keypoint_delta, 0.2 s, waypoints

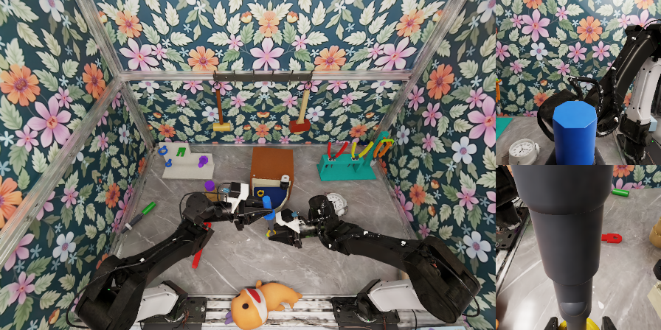R 78 748 320, -94 33 -1, 1 4 100, 29. L 50 575 322, 99 -15 0, 0 -1 -100, 20. Camera 889, 0 77 64, 100 1 0

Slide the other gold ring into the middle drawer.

R503509500499496530498493473 L500500500500500520500500480
